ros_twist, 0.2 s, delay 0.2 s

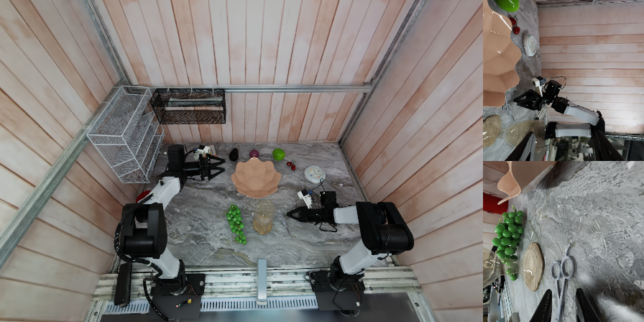R 265 -169 27, 26 84 -49, 24 -54 -80, 22. L 385 136 252, 19 -98 -10, 0 -11 99, 56. Camera -116 62 891, 63 -1 -77, -2 -100 0

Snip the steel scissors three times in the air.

right_twist: {linear: {x: -0.010, y: -0.050, z: 0.195}, angular: {x: -0.01, y: -0.04, z: -0.01}}
right_gripper: {position: 0.023}
left_twist: {linear: {x: 0.000, y: 0.000, z: 0.000}, angular: {x: 0.00, y: 0.00, z: 0.00}}
left_gripper: {position: 0.057}
